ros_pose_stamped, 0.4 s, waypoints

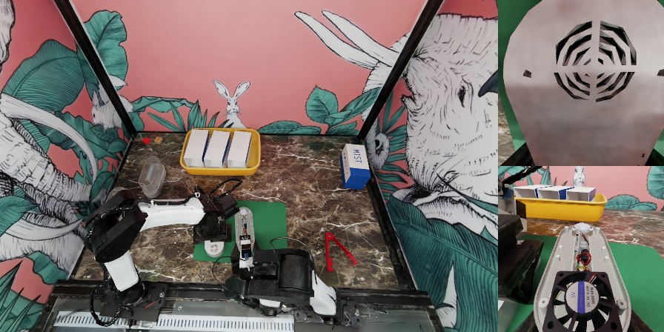R 179 -37 43, 97 17 -16, 17 -98 1, 61. L 195 80 17, -1 1 -100, 15 -99 -1, 87. Camera -106 -73 878, 60 5 -80, 8 -100 0
right_pose: {position: {x: 0.1789, y: -0.0371, z: 0.0430}, orientation: {x: -0.760, y: -0.070, z: -0.644, w: 0.053}}
right_gripper: {position: 0.0610}
left_pose: {position: {x: 0.1946, y: 0.0803, z: 0.0173}, orientation: {x: -0.997, y: -0.075, z: 0.003, w: 0.005}}
left_gripper: {position: 0.0866}

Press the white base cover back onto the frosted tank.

right_pose: {position: {x: 0.1790, y: -0.0360, z: 0.0410}, orientation: {x: -0.760, y: -0.074, z: -0.644, w: 0.046}}
right_gripper: {position: 0.0198}
left_pose: {position: {x: 0.1957, y: 0.0785, z: 0.0207}, orientation: {x: -0.997, y: -0.075, z: 0.005, w: 0.004}}
left_gripper: {position: 0.0875}
